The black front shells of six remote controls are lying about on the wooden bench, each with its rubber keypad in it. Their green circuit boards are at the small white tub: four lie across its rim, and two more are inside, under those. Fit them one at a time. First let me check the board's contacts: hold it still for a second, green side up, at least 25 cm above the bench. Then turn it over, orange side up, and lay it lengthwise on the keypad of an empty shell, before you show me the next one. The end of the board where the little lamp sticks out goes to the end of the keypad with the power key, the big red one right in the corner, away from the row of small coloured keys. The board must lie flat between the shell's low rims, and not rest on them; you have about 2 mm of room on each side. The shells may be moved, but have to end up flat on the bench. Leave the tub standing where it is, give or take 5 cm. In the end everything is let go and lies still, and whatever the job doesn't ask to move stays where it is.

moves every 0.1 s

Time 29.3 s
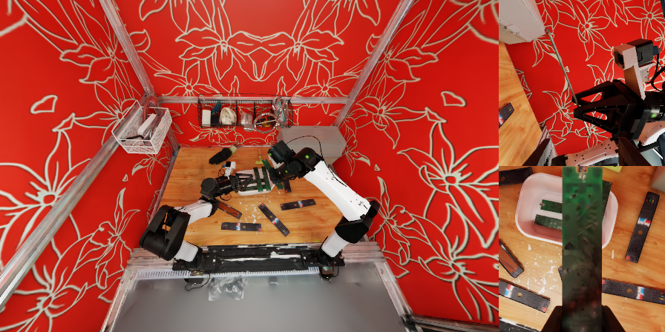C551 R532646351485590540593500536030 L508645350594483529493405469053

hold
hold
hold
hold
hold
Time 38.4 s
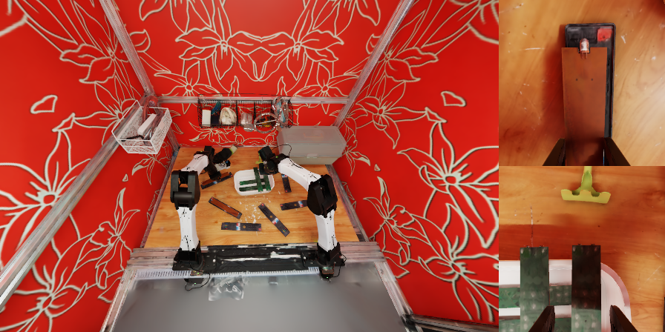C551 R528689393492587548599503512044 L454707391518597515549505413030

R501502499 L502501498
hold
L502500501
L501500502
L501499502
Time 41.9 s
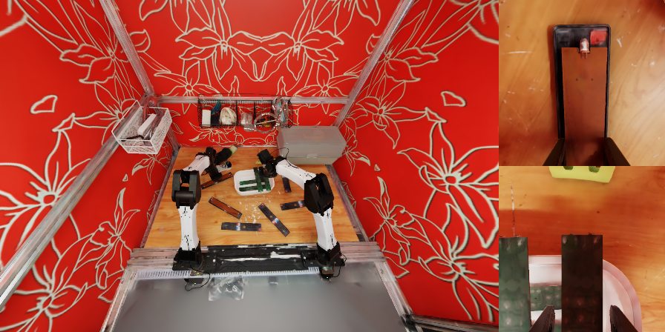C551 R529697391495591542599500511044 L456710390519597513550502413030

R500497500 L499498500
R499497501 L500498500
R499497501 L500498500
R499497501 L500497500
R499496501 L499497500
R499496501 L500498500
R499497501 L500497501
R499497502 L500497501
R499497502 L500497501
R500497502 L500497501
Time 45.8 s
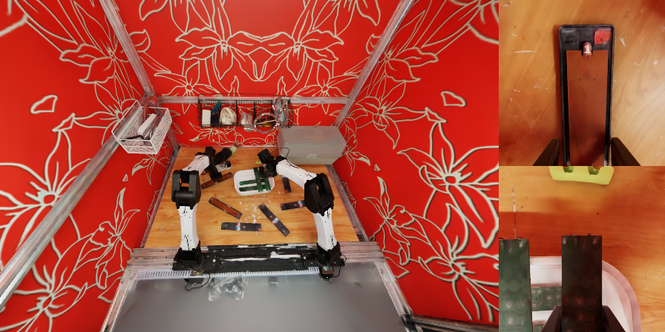C551 R529697392495590543599500511030 L455709391519597514550503413041

L500502499
L500502499
L501502499
L500502499
hold
L500502499
L500502499
L500502499
hold
hold
L500502499
hold
L500502499
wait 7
R500493500 L501491498500500499512
R500486499 L502480498500500499512
R500471495 L512459488505502491507
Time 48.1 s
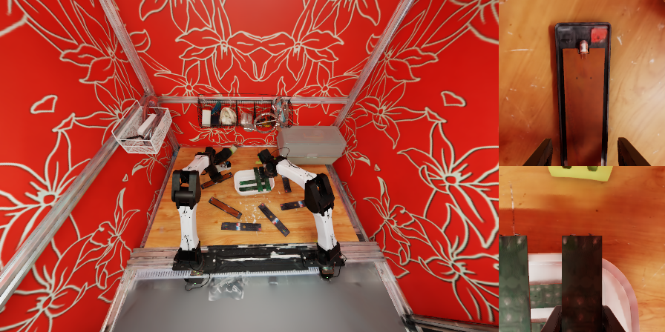C551 R530696391496591541599500511030 L456709390520597512550501413052

R499457492501501500490 L521438480510503483500
R500445489503503501490 L532424471516505475500
R503439486504506502490 L538416470522506470500
R505442481504507501490 L543422469524507467500
R507447478503508500490 L546430469524508465500
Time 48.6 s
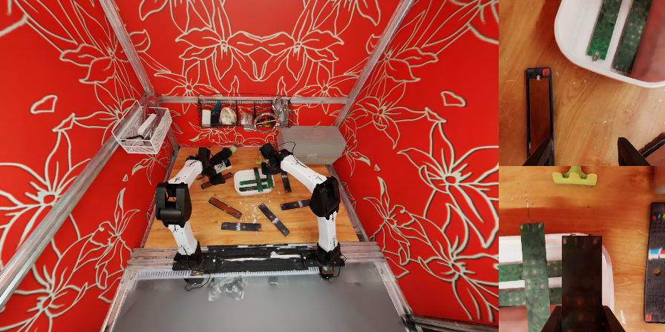C551 R531679385496591541600501507030 L467687375547585524545500411052

R509452476503509499490 L547434470524508463500
R510454475502510499490 L549433471525508462500
R511453475503511499490 L549431472526508462500
R512452475503511499490 L549428472526508462500
R513452475503511499490 L547431475525508465500
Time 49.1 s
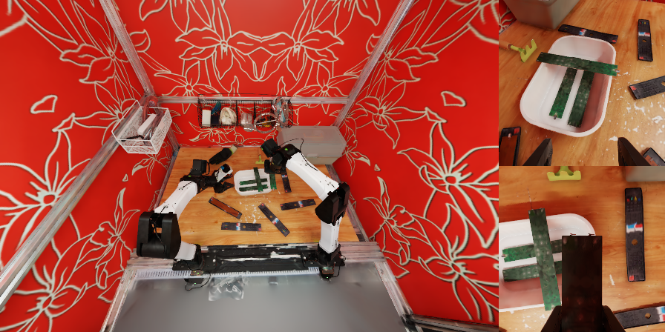C551 R534663374500591540600501498030 L483670360579551535539502408052

R514453474503511499490 L542434477524508467500
R513456476503511499490 L537439481522507471500
R513459477502510498490 L533441482521506473500
R510468484502508498490 L531441482521505474500
R509479491502506497490 L530442481521504474500
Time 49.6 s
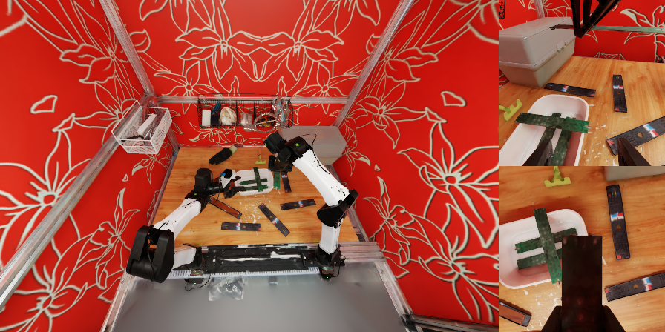C551 R537647365502591542599503488030 L497658350593518533533505406052

R506494497501505496490 L530442481521503475500
R504500501500503496490 L530443483521502475500
R500500504502502497490 L524450491518499479500
R498500507502502498490 L518461498514497483500
R497501508503501498490 L507469502511495488500
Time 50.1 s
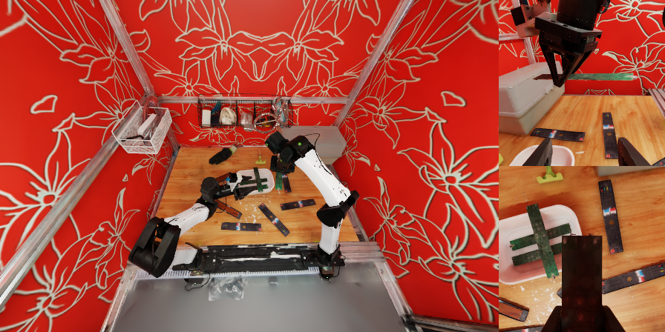C551 R539645363505591541599501486030 L509647344596493527527512405052

R497501508503501498490 L501475502509495492500
R496503508502501498490 L497480502507495494500
R496503507 L497484502505496495500
R497502505 L498485501505496496500
R499500502 L498487501504496496500
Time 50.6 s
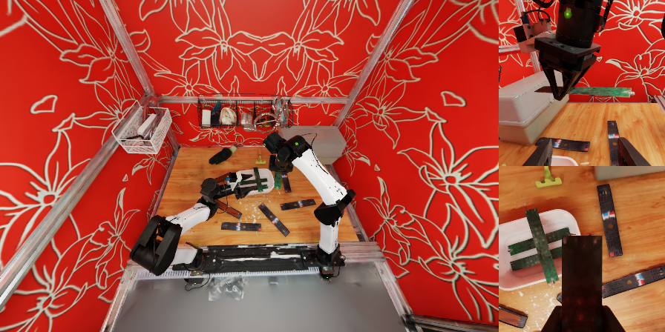C551 R538646365507591542599499485030 L510644345595488529530514406052

L498489501503497497500
L498491500503498498500
L498494499
L499495498
L500498499
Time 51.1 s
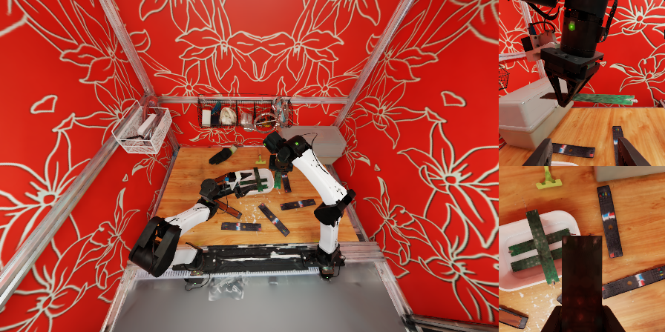C551 R538646365507590542599499485030 L509641345594485531533516407052

hold
L500502500
L500502500
L500502500
L500502500
L500502500
hold
hold
hold
hold
L501502500
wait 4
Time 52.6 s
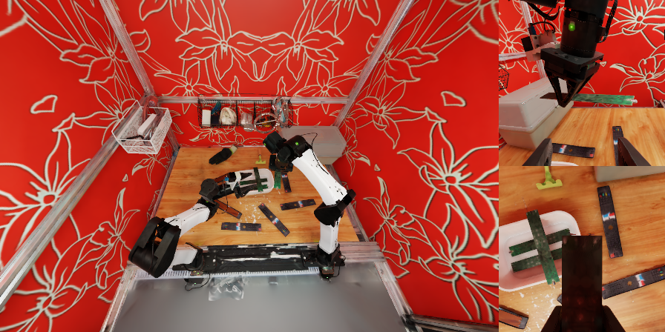C551 R538646365507590542599499485030 L509641345594485531533516407052

hold
hold
hold
hold
hold
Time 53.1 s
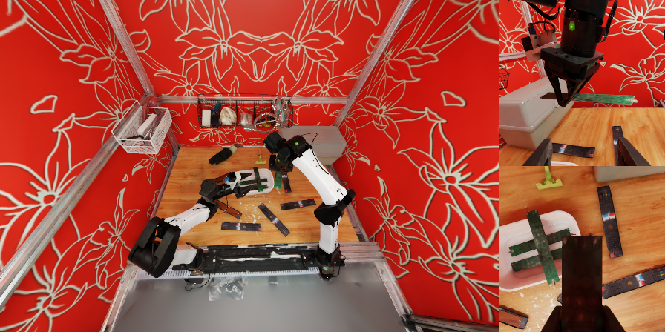C551 R538646365507590542599499485030 L509641345594485531533516407052

hold
hold
hold
R499502498497502505490
R497503497494505510490
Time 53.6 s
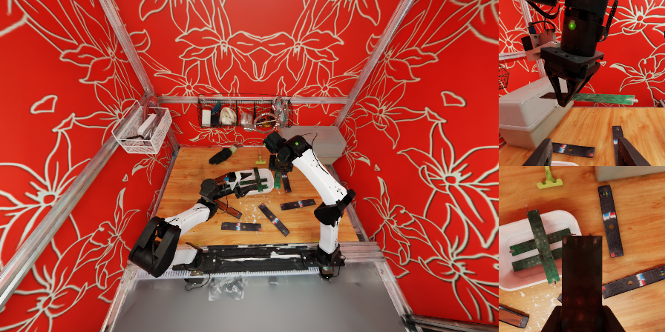C551 R538646364506591542599501485030 L509642345594485531533516407052

R492506493487510521490
R487508490480514529490
R484509488475517535490
R479510485472518538490
R475511481469518538490
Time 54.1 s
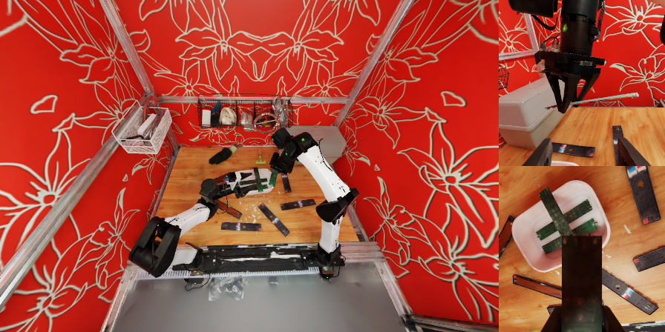C551 R534650362480596521589527463030 L509642345594485531533516407052

R473509479468517539490
R472501479468517540490
R472495479469517541490
R471491480468516541490
R470490481467515540490
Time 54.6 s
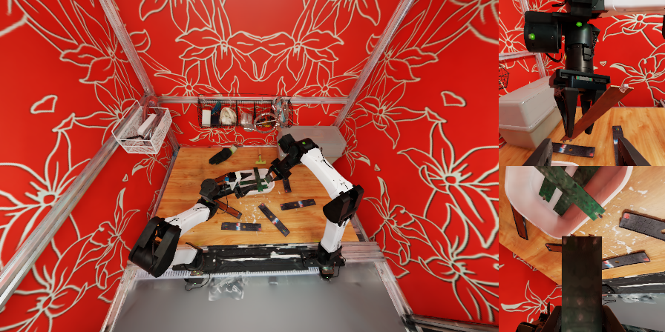C551 R527657356444583493562536430030 L509642345594485531533516407052

R469489482466513540490
R469488482465512539490
R469486482466509537490
R469482482468506536490
R475478486476503529490 L502501501
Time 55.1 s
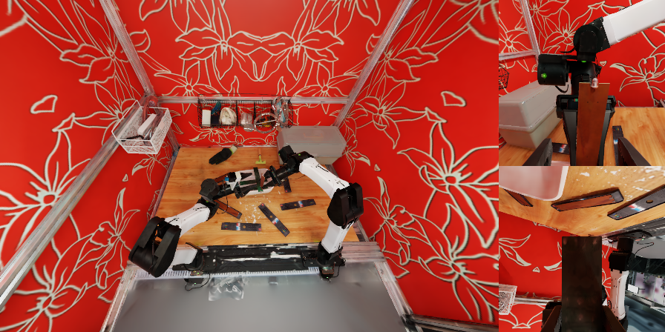C551 R517662350417550477537519409030 L509642345594486531533516407052

R481475489484501523490 L504503503
R488473493492500517490 L510505506
R493477492496499512490 L514505509
R497482491497498509490 L516499510502499498500
R499486491498498507490 L515492512504498497500
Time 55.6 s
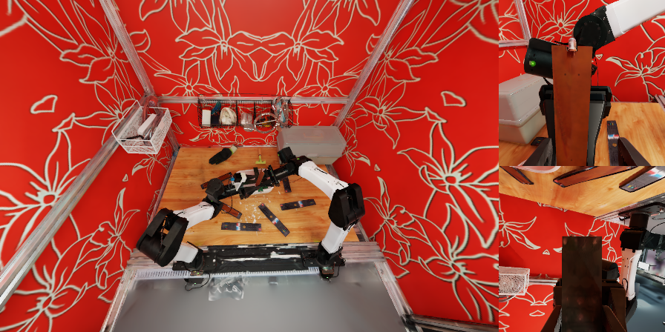C551 R513659351410538477531517406030 L515648346595489528530512405052

R500488490498498506490 L511487510505497497500
R501489490498497505490 L507486508505497497500
R500489490498497504490 L503487507505497497500
R499491491498497504490 L502489507504496497500
R499494492499497503490 L501491508503496498500
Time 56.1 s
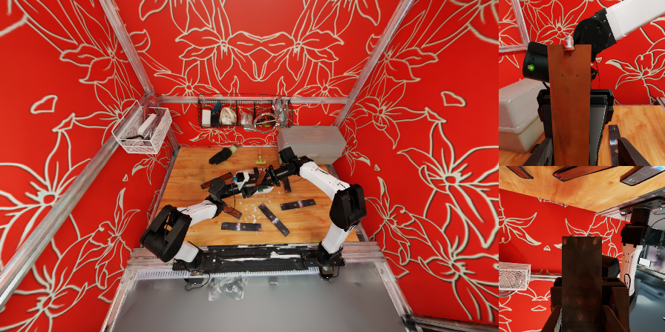C551 R514657350409535476531516406030 L517646346595487527529515405052

R499495493499497502490 L500492508502496498500
R499497494 L500493509501496498500
L500494507501497499500
R502502505 L500494504
R502502506 L500496502
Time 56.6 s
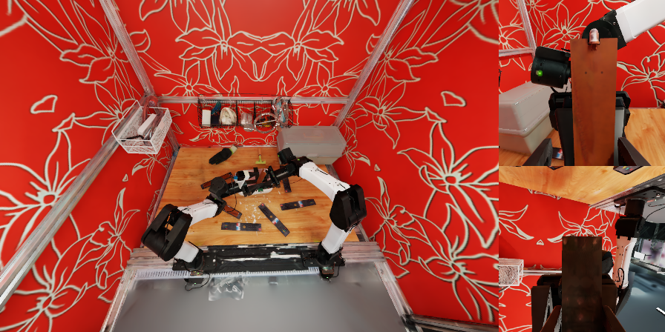C551 R513656347409531472534515407030 L517645349594486530532516407052

R502502506501502499490
R502502506
R501502505
R500502504
R500502504
R500502504
R501502504
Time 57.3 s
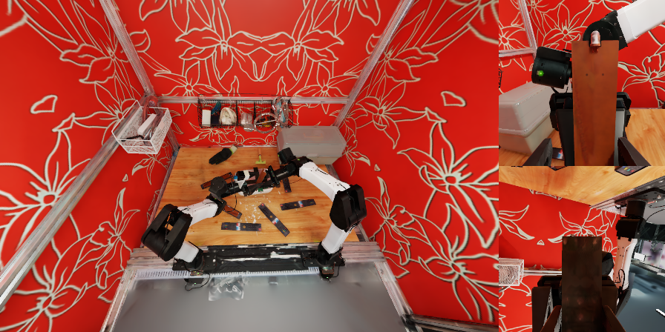C551 R513656347409532473534516407030 L517645349594485531533516407052

R500502503
R500501501
hold
hold
hold
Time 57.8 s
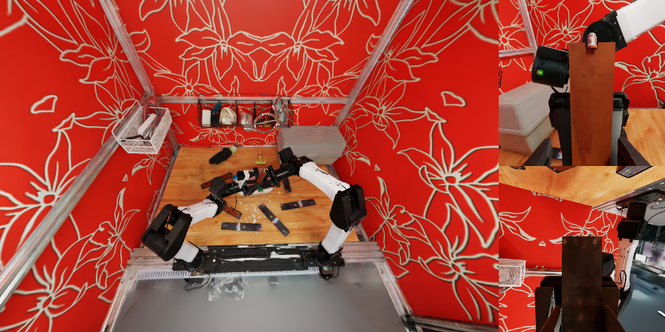C551 R513656348409532473533516407030 L517645349594485531533516407052

L500498497500500499500
L500496496501501498500
L500495495
L499495494
L499495494
L498495495
L498496495
L498496495
L498495495
L498496495
L498496495
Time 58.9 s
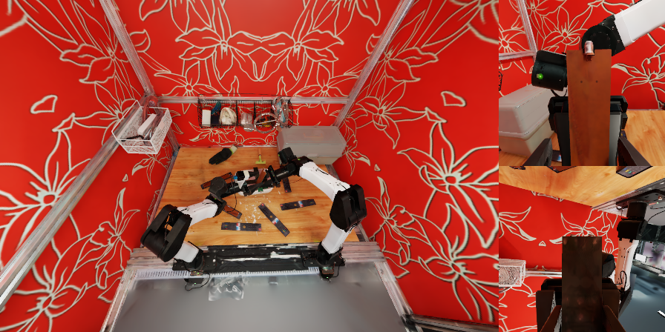C551 R513656348409532473533516407030 L517643348594484530533517407052

L499499496
L500502498
L500503499
L500503500
L500502500
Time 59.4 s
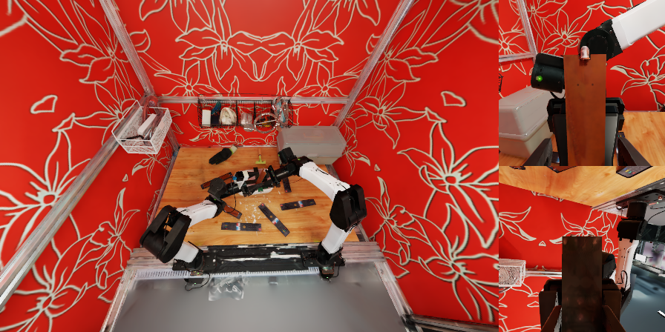C551 R513656348409532473533516407030 L517643347594483530532516407052

hold
hold
L500501500500500499466
L500501500500500499466
L500501501500500500480
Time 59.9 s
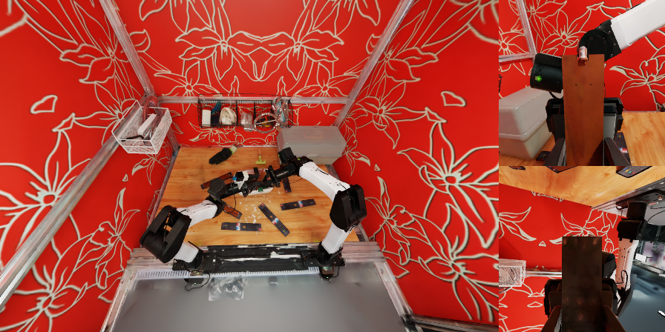C551 R513656348409532473533516407030 L517643347594483529532516407030

L501501501500500500489
L501501501500500500489
L501501501500500500490
hold
hold
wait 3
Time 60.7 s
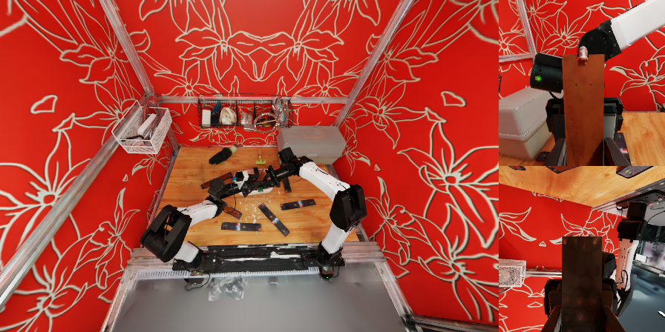C551 R513656348409533474533516407030 L517643347594483529532516407030

hold
R500500500500500500526
R500500500500500500525
R501500501500501500518 L500501500
R502500502 L499499501
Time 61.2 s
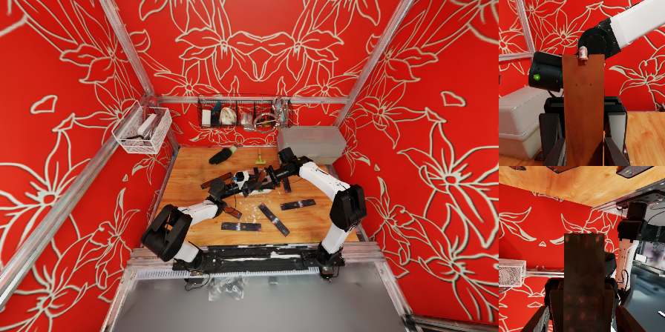C551 R513656348409533474533516407054 L517644347594483529532516406030

R507501504 L492501498497496500490
R511501505 L485503496494493501490
R525502513500503500500 L489512491484484502490
R535502520500506500500 L495516489476476503490
R541503526499509500500 L503524490469470504490
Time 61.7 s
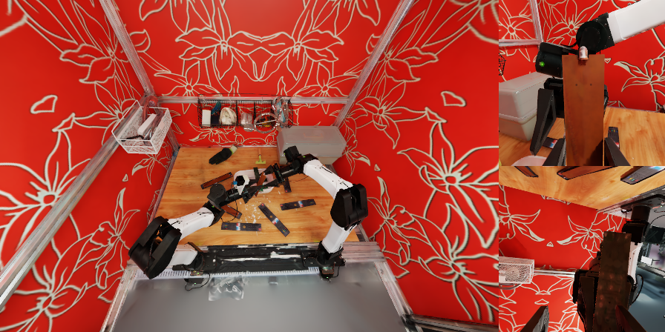C551 R521656353408533480527517405054 L517645341591489540541504409030

R542503527499511500500 L502534499464466506490
R540502527499512500500 L498546508460460508490
R539500528499513501500 L496551511458457509490
R539500529499515501500 L496545509459455509490
R539499530499515501500 L496539508461453508490
